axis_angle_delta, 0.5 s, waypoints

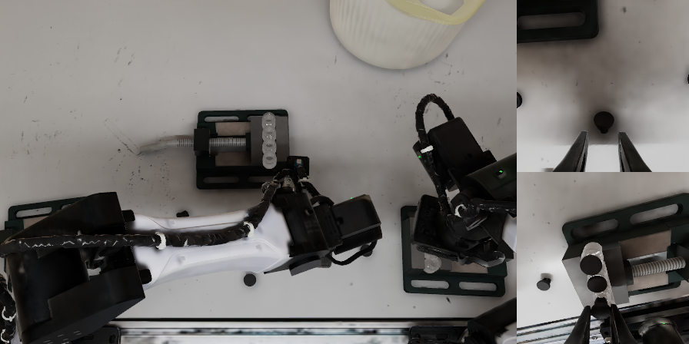R 139 -238 80, -1 0 -100, -28 -96 0, 17. L 158 -41 26, 25 -2 -97, -6 -100 0, 27. Camera -34 3 878, 33 1 -94, 0 -100 -1

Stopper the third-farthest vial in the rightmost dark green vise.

right position: -0.1 -0.1 -1.1; rotation: 0.09 0.78 -0.62 0.5; gripper: 0.0
left position: 0.0 -0.2 -0.9; rotation: 0.01 0.00 -1.00 1.5; gripper: 2.8
